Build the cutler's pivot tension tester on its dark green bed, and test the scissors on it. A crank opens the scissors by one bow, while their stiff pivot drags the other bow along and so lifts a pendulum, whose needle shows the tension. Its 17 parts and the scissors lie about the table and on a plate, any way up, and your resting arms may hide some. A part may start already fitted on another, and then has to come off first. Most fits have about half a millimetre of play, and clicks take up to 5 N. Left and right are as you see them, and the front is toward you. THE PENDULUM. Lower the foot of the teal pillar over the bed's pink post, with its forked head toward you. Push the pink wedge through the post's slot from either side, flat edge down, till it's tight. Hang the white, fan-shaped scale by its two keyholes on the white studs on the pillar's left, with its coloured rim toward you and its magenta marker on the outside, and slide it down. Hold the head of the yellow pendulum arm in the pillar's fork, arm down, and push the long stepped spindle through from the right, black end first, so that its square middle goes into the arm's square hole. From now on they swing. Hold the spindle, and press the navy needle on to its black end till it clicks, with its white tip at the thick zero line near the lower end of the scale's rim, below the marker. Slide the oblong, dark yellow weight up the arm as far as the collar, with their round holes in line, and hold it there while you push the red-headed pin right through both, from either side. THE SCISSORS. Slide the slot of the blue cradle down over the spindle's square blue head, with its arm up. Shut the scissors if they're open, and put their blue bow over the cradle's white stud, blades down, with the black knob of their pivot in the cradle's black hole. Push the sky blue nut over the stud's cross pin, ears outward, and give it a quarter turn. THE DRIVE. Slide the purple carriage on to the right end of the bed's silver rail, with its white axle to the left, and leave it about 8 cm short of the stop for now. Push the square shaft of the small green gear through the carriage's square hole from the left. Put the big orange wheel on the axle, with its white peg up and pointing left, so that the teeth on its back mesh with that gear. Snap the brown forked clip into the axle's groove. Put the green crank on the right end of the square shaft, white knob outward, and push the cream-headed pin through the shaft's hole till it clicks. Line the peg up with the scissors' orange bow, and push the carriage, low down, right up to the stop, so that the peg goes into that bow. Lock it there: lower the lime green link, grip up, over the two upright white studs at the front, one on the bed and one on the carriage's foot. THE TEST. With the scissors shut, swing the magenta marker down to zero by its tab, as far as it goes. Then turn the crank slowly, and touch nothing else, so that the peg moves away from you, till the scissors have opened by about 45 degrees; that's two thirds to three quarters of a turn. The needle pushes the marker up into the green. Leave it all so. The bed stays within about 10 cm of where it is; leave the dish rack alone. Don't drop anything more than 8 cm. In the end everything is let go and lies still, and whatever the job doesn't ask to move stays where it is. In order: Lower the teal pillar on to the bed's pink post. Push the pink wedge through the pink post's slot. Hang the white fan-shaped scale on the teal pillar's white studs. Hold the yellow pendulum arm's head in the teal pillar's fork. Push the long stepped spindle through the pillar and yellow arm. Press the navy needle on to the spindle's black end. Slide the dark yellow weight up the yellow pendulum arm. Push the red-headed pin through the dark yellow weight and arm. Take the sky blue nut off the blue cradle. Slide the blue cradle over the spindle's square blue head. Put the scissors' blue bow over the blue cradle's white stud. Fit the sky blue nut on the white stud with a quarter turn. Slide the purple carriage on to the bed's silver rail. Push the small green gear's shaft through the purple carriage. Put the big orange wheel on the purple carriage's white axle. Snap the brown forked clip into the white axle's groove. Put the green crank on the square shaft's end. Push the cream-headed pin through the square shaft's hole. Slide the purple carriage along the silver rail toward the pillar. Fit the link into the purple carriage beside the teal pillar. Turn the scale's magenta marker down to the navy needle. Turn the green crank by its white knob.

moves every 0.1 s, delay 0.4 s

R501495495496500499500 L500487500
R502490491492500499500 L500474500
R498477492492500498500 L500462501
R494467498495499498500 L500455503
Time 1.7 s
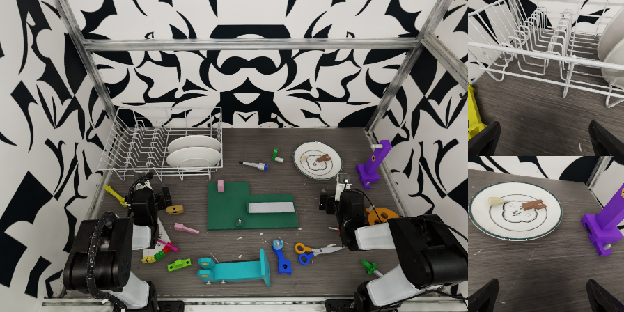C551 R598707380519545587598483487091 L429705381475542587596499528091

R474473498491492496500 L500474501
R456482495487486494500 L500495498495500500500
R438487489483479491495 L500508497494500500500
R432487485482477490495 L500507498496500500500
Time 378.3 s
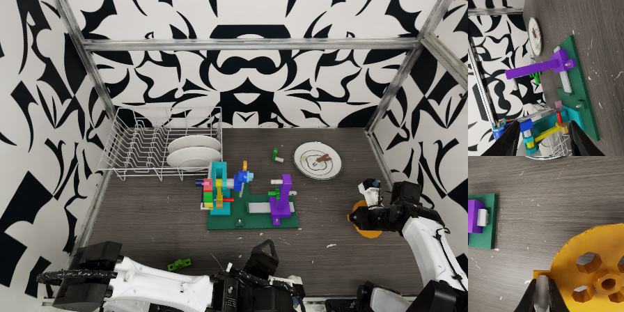C551 R597696348471584547596524515012 L526677317536542583470590468049

R443486465528451506490 L498491494510506526500
R442486463529450507490 L503491494509504520500
R442486463529450508490 L503493497507502513500
R443486463528451508490 L501495499506501508500
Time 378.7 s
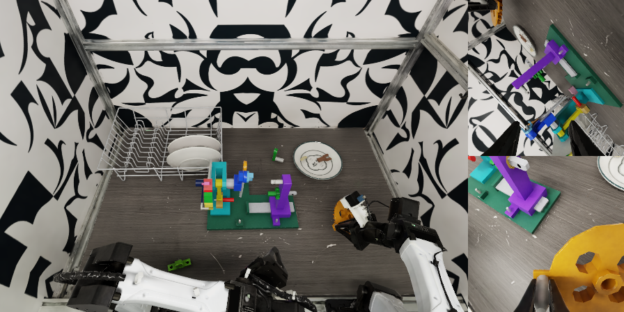C551 R582693339447570547577516562012 L526674313528547584433572483049

R445486463528453508490 L499497502505500504500
R447485465528455509490 L500496502504499502500
R451486467526458509490 L501496501504499501500
R454487468524460509490 L501496501504499501500
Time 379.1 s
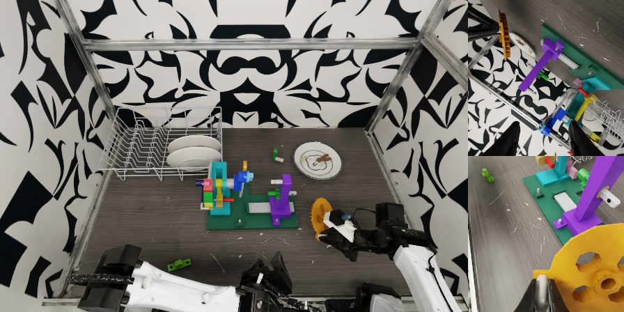C551 R564690328423558527531496595012 L527672310525548584420559490049

R463490471517467508490 L502497501503499500500
R471491474512473507490 L502498501
R482491484507483506490
R489489491506490506490
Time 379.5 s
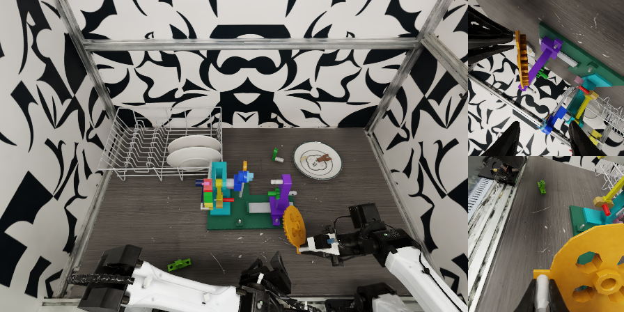C551 R550688319415552505491476597012 L526672311524547585419558491049

R494487497505495507490
R495487497504495507490
R495488496504496506490
R495488496503496506490
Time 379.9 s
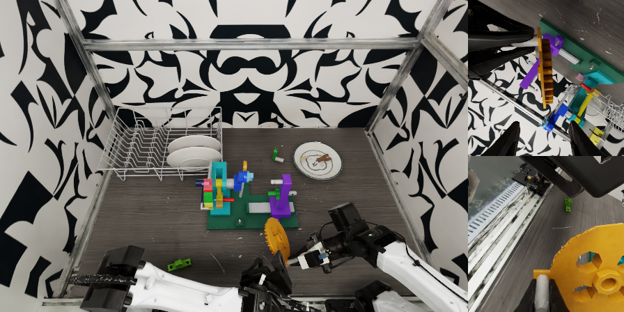C551 R543689312415551487468469589012 L527671311524545586419558492049

R496489496502497505490
R497492497501497504490
R498495498501498502490
R499498498
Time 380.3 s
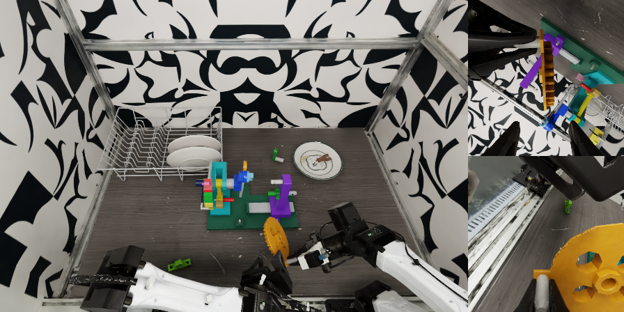C551 R542688312414550487467466588012 L527671311524545586419558492049

hold
hold
hold
hold
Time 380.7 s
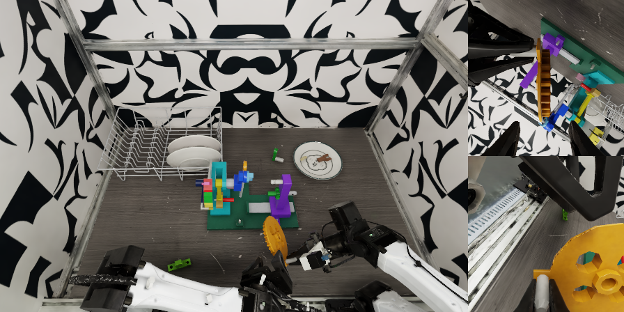C551 R541686312413547486466463587012 L527671311524545586419558492049

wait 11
L505503505500501500500
L510505510500502499500
L510507514
L507511518
L503512518499501501500
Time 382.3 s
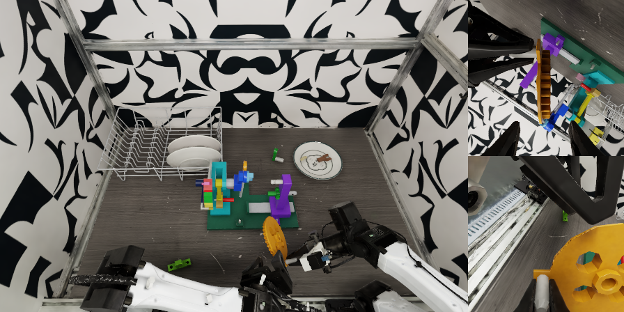C551 R541685311413547486466463586012 L527671311524545586419558492049

L500512518499500501500
L499507512
L499504506
hold
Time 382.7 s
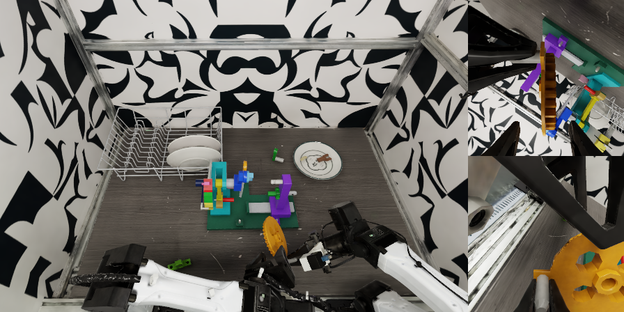C551 R541686311413547486466463586012 L529673315524544586419558493049

hold
L498501501
L497501501
L497500501
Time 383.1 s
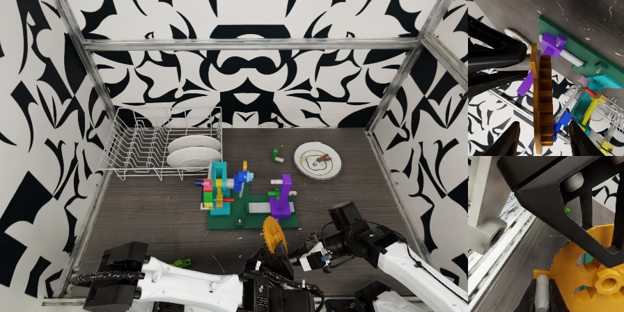C551 R541686311413547486466463586012 L529675319523545586418556492049

L498498501
L499498501
hold
hold
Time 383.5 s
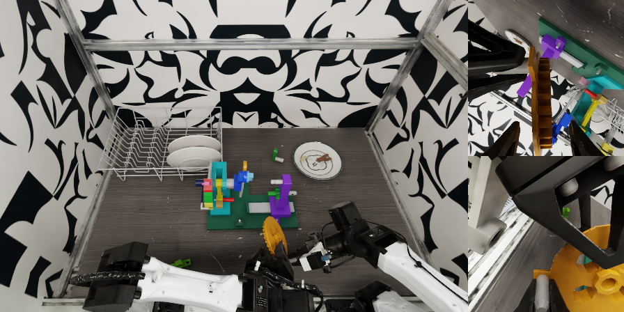C551 R541686311413547486466463586012 L529676319523545586418556493049

hold
L500500500500500500460
L500500500500500500460
L500500500500500500474
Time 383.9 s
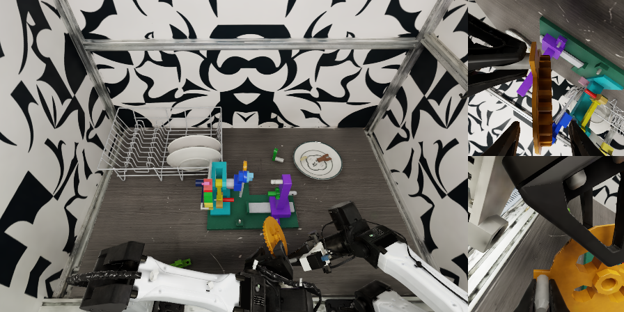C551 R541686311413547486466463586012 L529676319524545586418557492049

L500500500500500500491
L500500500500500500491
L500500500500500500491
hold
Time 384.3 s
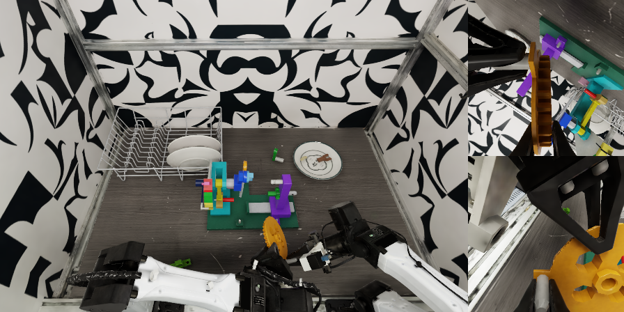C551 R541686311413547486466463586012 L529676319524545586418557492015

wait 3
R500501500500500500519
R500501500500500500519
R500501500500500500516
hold
L500498501
L500498501
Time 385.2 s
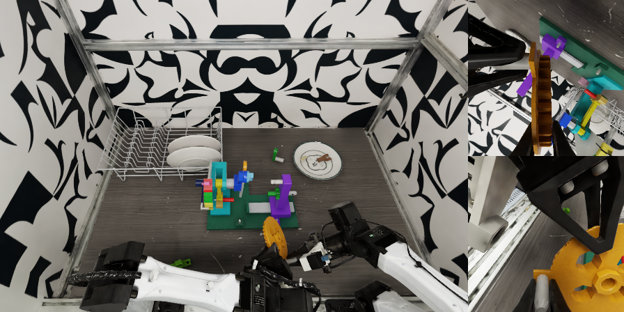C551 R541686311413547486466463586021 L529676319524546586418557492015

L500498501
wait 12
R513495493499497500500 L491500497500499500490
R525489486498494500500 L482502493500498500490
R531483494495497500500 L472503490499497500490
R528477500492500501500 L465506488499496501490
R523483506480507499500 L455508485497494500490
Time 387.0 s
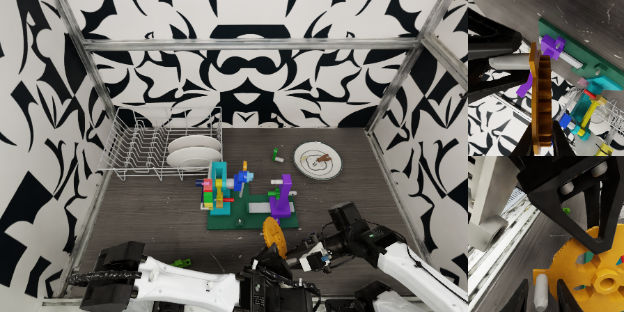C551 R541686311413547486465463586029 L529676319524546586418557492015

R519486510471513498500 L447509483496492498490
R516489516463519497508 L433510481492487494490
R516490521459522497508 L423509481490482490490
R515492525455524496508 L417511486485476485490
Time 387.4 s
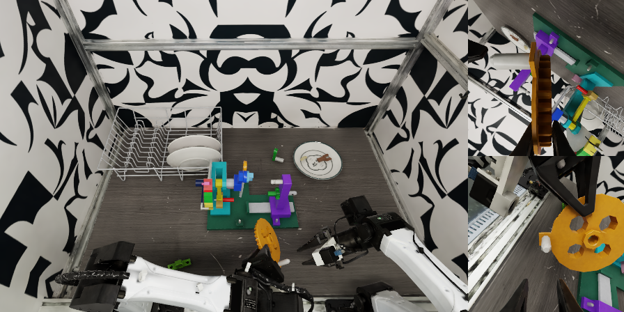C551 R551683315414549486468469590029 L521676316522547586420559489015

R515493526453525496500 L416514490481471481490
R514494525452525496505 L425514497479469479490
R514495524452525495500 L435513501479469478490
R513496524451526495500 L447513505480469478490
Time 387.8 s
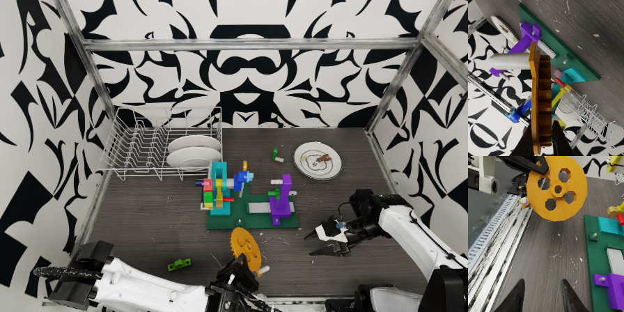C551 R556682322413547487484499599038 L505676311520550584429566478015

R513497524450526495500 L455513509480470478490
R513498525449526495506 L462513512481470478490
R512500526447527496505 L469512513481472478490
R511500525448526496505 L478511514482474477490
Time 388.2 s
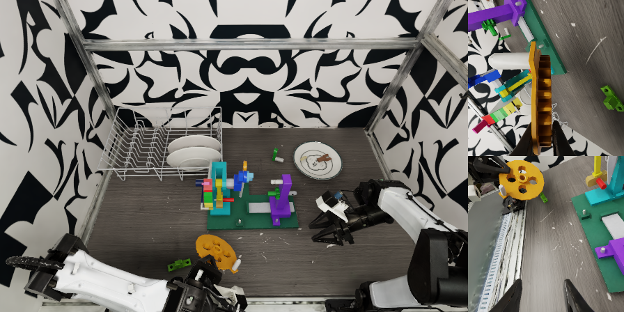C551 R560682331412545489509540591043 L486677310514561578459575448015

R510500524449526496500 L485510515483476476490
R509500523449525497500 L491509514486480477490
R508500524449526497500 L496509513487484479490
R507501524447527498506 L502508510489488481490
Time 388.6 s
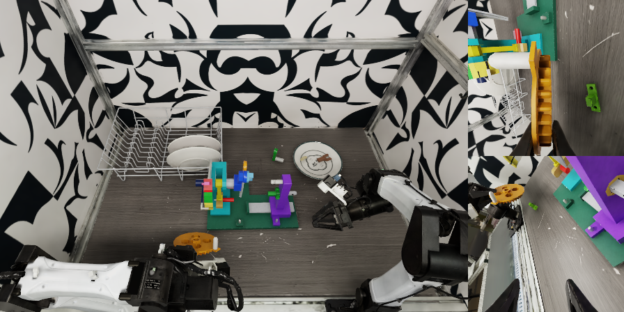C551 R563683340411544491531574559048 L473677317508570571503571429015

R506501525447527498506 L505506509491491483490
R505502527447528499506 L509506509492493483490
R503502528447528499500 L508505510492492482490
R502502527448528499505 L509503512493492481490
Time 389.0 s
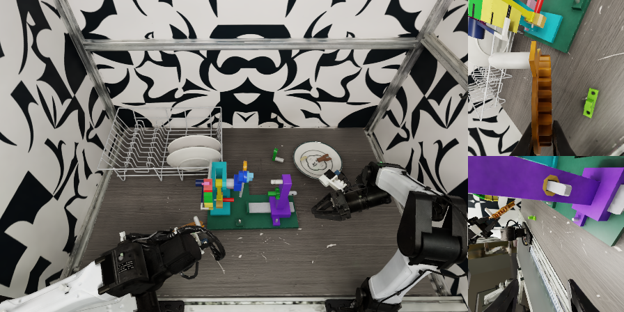C551 R565685348411544491543589512051 L465677324505575566542559431015

R501502527450527500500 L511502514494492480490
R499503525452525500505 L513500518495490477490
R498503523454524501500 L514498522495488475490
R496503521457522501500 L513495527496485472490
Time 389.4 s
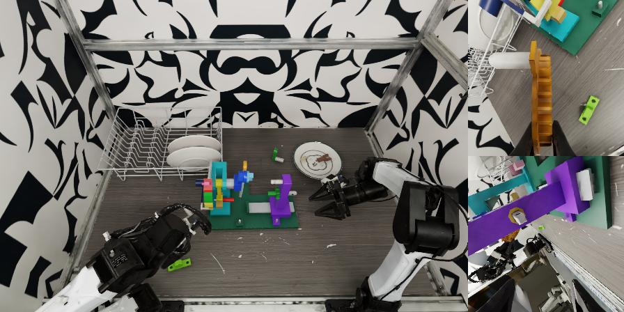C551 R566687356410543493541577452059 L461677329505577563564546438015

R494502519459521501500 L514491532497483470490
R493502519460520502500 L514486536500482470490
R493503519461519502500 L515481539501482470490
R494503516467516502500 L517476540502487476490
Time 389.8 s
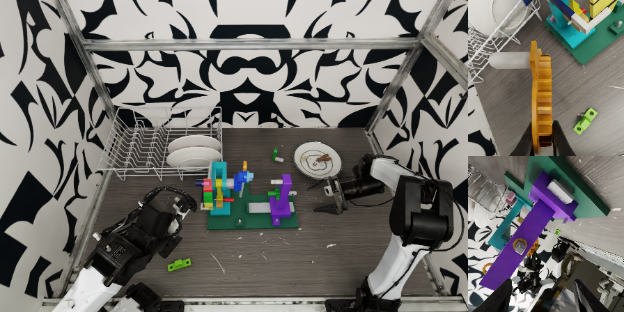C551 R566689362409542495528552419063 L459677334506578562579534449015

R494502513473512502500 L518474540502491481490
R496500509482508502500 L519478530503496486490
R497499506488505501500 L516485518503500489490
R499499505493503501500 L513491508502502491490
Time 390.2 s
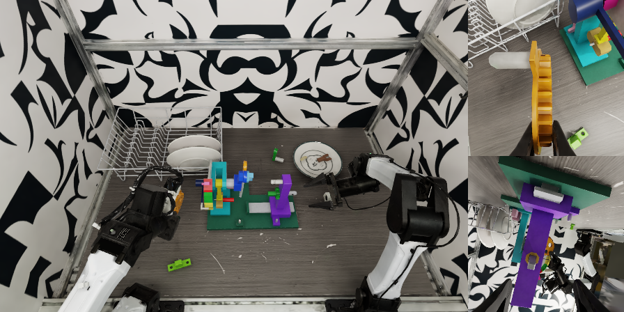C551 R563691366408540497510515402063 L457676344508579561595512472015

R500499504496502501500 L512491505502503492490
R500498503497501501500 L513491505503503493490
R500498503 L513491505503503493490
R500499502 L511491505503503494490
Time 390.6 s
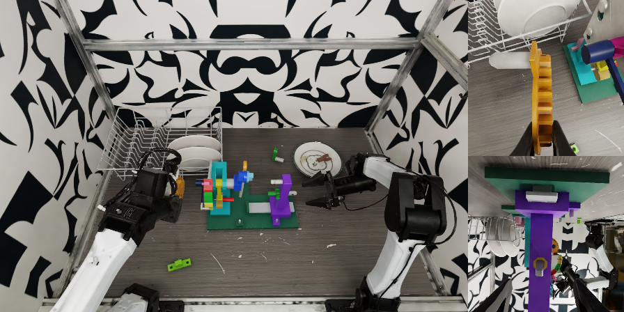C551 R562691368408540497504502400063 L459673351509579561597507478015

L508493504502502496490
L505496503
L503500501
L501502500
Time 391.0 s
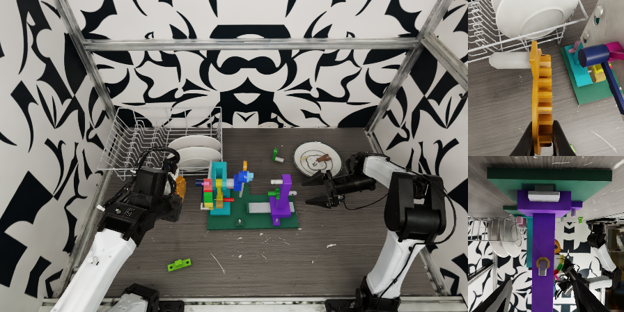C551 R562691369408539498503501400063 L460672351513578562597502477015

L500503500
L499502500
L499502500
hold
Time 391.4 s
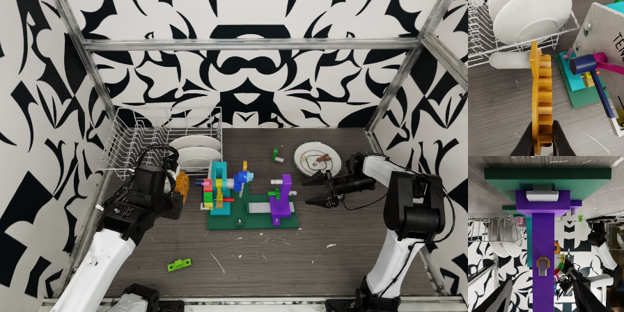C551 R562691368408539497503499400063 L461670352515576563597500476015

hold
hold
R494503504502501500500
R487506508503502500500
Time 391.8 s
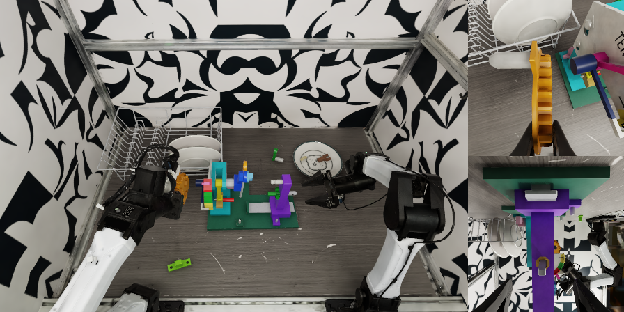C551 R562691368408539497503498400063 L461671352515576563597500476015

R481508507503502500500
R478508504503501501500
R479504504504502501500
R480500505505502500500
R480498505506502500500
R479497506506501500500
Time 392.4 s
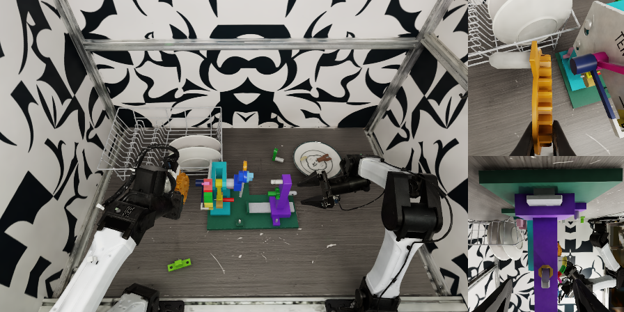C551 R557695369408539497502497400063 L461671352515577563597500476015

R479499506506501501500
R480499505506501501500
R480500501505501500500
R480499498505500500500
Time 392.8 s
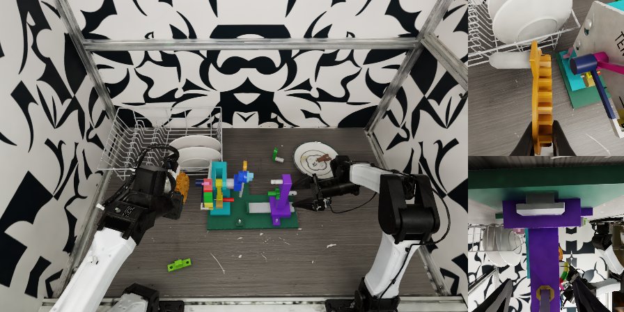C551 R552697369408539497502496400063 L461671352515577563597500476015

R486496499506500500500
R494494502507501500500
R499493505507501500500
R500492504507501500500
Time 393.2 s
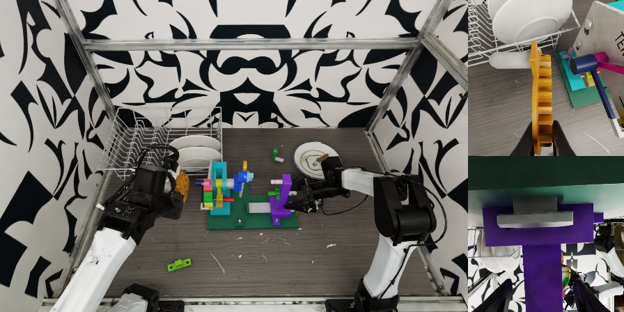C551 R545700368408538495503495400063 L461671352515577563597500476015

R500492503506501499500
R501492503506501499500
R501494502505501499500
R501498501503500499500
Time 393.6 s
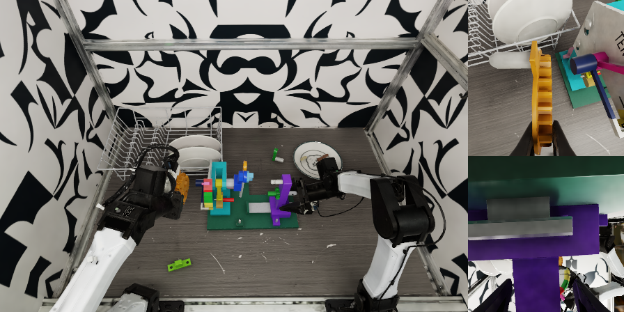C551 R542701367408538495503494400063 L461671352515577563597500476015

R501502501
R501503500
R501502500
R500502500
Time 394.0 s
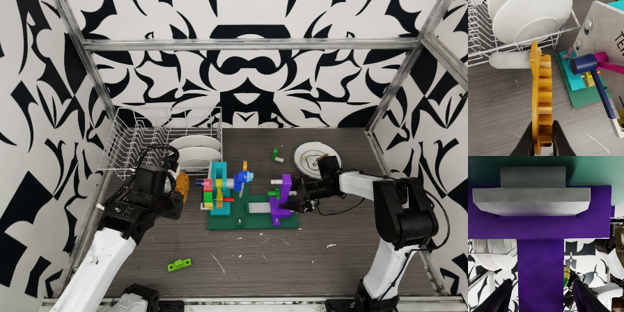C551 R542698368407538497503499400063 L461671352515577563597500476015

hold
hold
R500501500500500500460
R500501500500500500460
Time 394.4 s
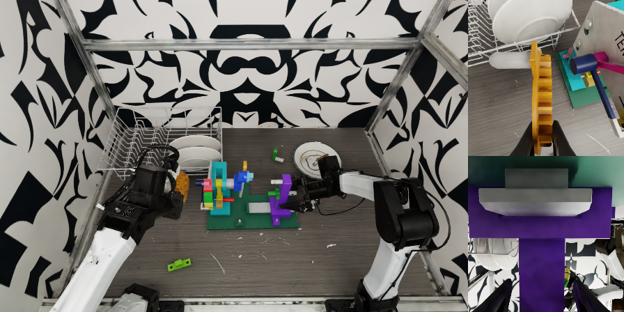C551 R543699368408538498502499400063 L461671352515577563597500476015

R500501501500500500477
R500501500500500500487
R500501500500500500487
R500501501500500500487
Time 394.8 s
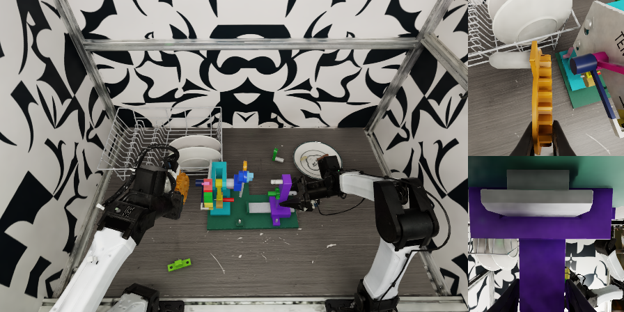C551 R543699368408538498503500400041 L461671352515577563597500476015

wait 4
L502488503503498497490
L504477507505497495490
L506465510508496493490
L509457511510496491490
L509458510510496491490
L508461509509495491490
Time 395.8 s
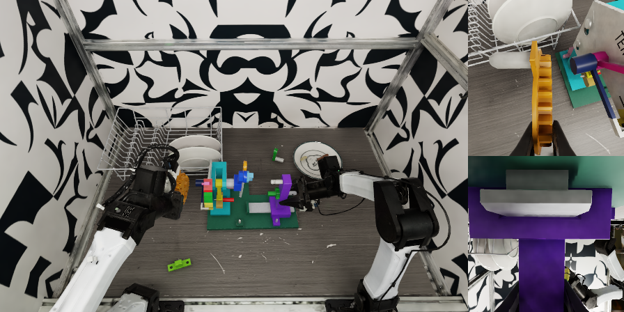C551 R543699368408538498503500400036 L461670352515576563597500476015

L508461508509495490490
L508460507510495490490
L512455505511496488490
L516450503512498487490
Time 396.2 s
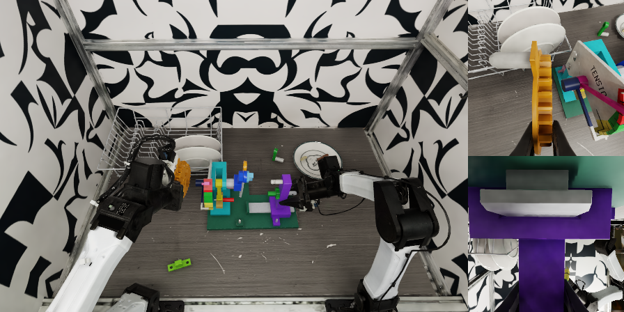C551 R543699368408538497503500400036 L464658355519569570598495479015

L520447501512500486490
L521448499512500486490
L524450496510502485490
L526451493510503484490
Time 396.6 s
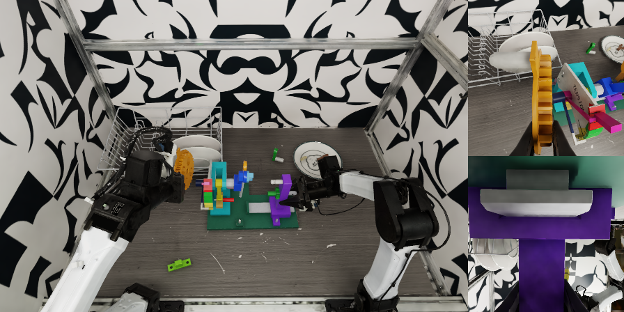C551 R543699368408538497503500400036 L468647356524561575597487479015

L535458491506506484490
L544465488503509485490
L555479490499511488490
L560491492495511490490
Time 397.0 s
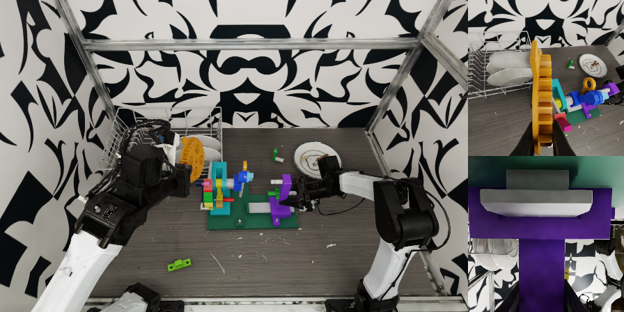C551 R543699368408538497503500400036 L476634353535551578593477473015

L557503497493508494490
L551507500494504496490
L539509506496496500490
L528504509500490502490
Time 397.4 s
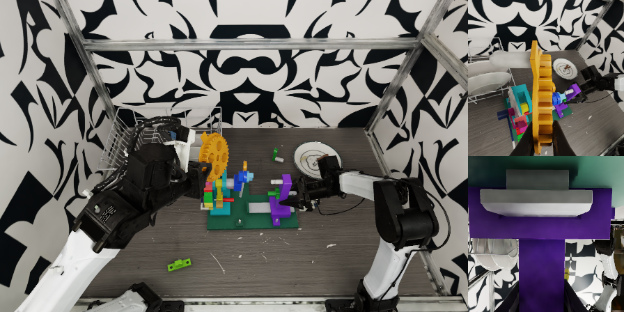C551 R543699368408538497503500400036 L490627348550547573586469460015

L524505513502486504490
L522511513502485506490
L519516512502485508490
L515518511502485510490
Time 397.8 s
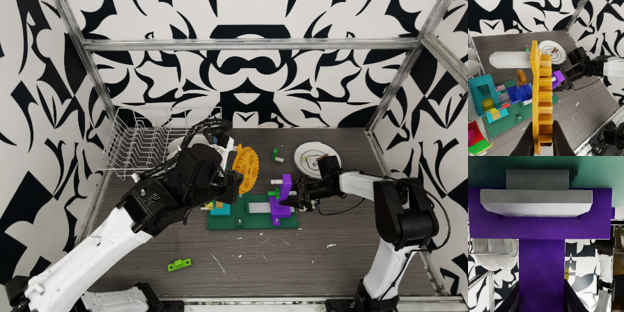C551 R543699368408538497503500400036 L508636346554557562584467457015

L509517511503485510490
L506517512503485510490
L502516513503484509490
L502516514503484508490
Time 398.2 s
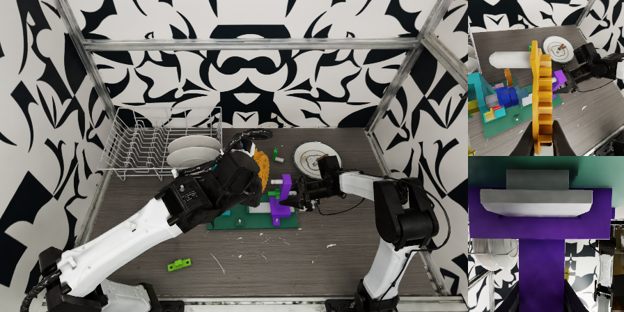C551 R543699368408538497503500400036 L518643348543563565590475464015

L501516514504484507490
L501518514504484507490
L501518514505485507490
L501517514505485506490
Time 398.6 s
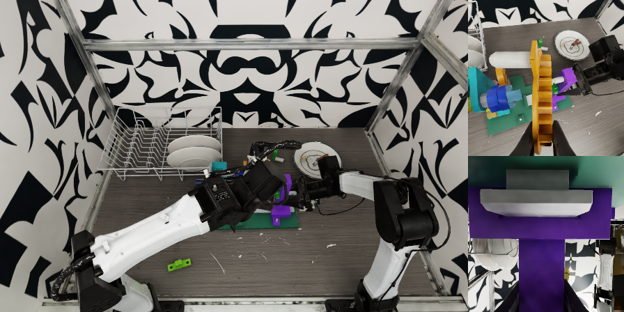C551 R543699368408538497503500400036 L522651351529567569595486474015

L499516513505486504490
L498515513505486503490
L497514512505487503490
L498515512505487503490
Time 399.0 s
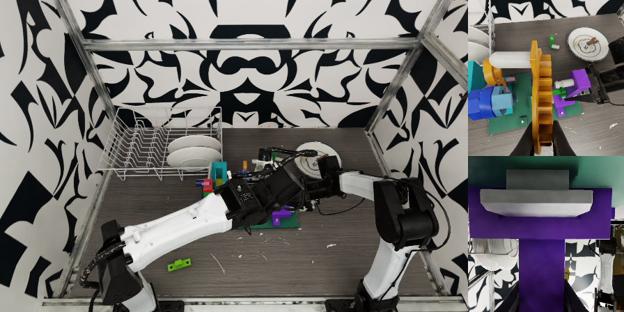C551 R543699368408538497503500400036 L525659354515568571599494484015

L503513511504490503490
L508510509504492502490
L506503506504494502490
L501498504504495502490
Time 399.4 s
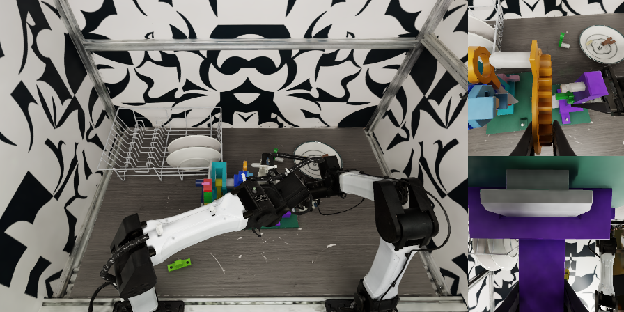C551 R543699368408538497503500400036 L526666357505568573600498494015

L497495503504496502490
L494494503504496502490
L494496503504497502490
L494496503504497503490
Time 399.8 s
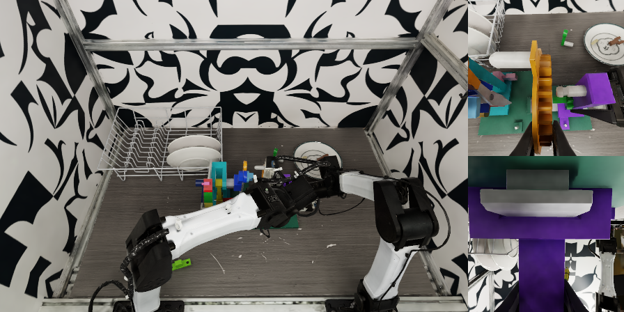C551 R543699368408538497503500400036 L529671359501569573600499499015

L495497502503497502490
L496498501502498502490
hold
hold
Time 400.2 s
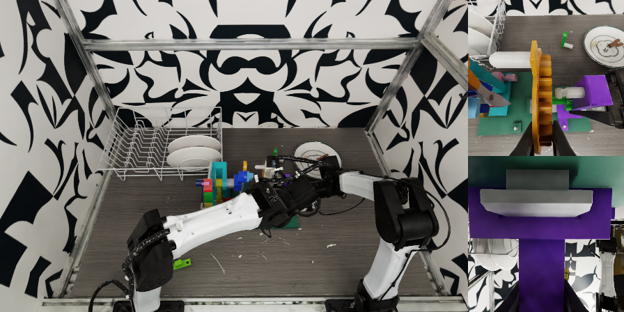C551 R543699368408538497503500400036 L529670359500567574600499500015

hold
hold
hold
hold
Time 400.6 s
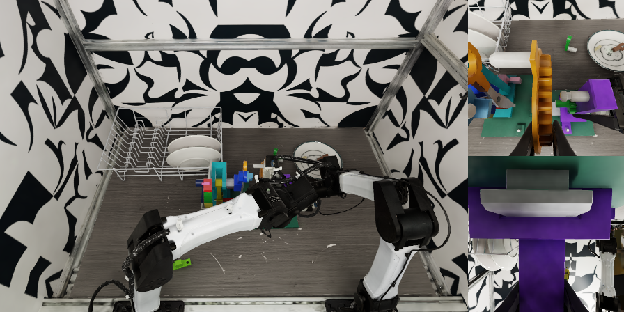C551 R543699368408538497503500400036 L528669359498566575600501502015

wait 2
L502500499
L504499499499500499490
L507500499
L508500500
L505502499
L502502499
L499502499
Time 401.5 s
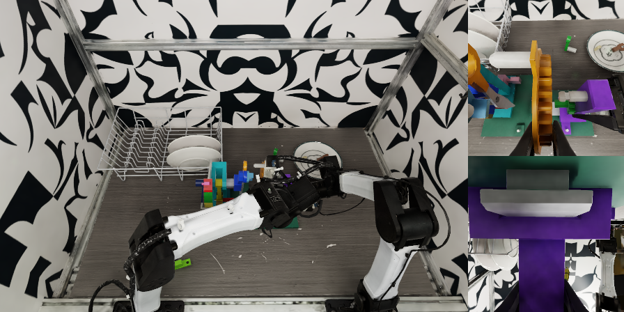C551 R543699368408538497503500400036 L529669360498566575600501502015

hold
hold
L501501499
L502501499
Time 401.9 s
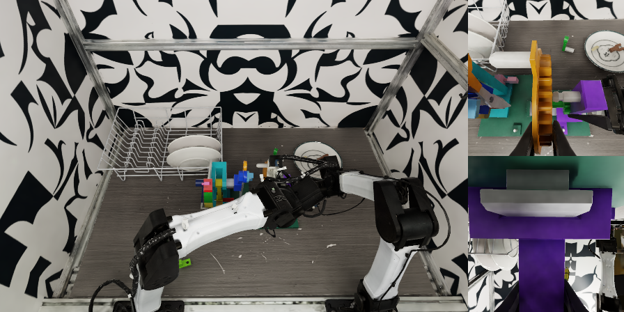C551 R543699368408538497503500400036 L530669360498566575600501502015

L503501499
L505501499
L506501499499500499490
L508501499
L509501499499500498490
L509501499
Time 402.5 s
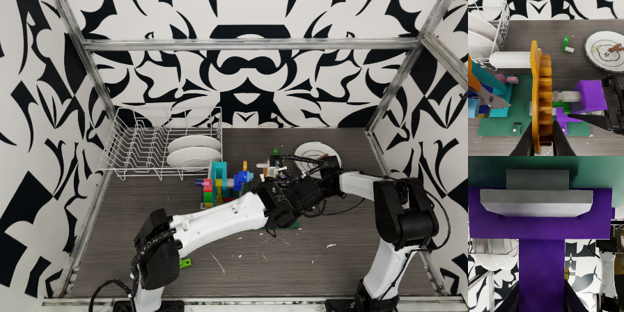C551 R543699368408538497503500400036 L531669359498566575600500503015

L508501499499501498490
L508501499
L509501498499501498490
L510501498
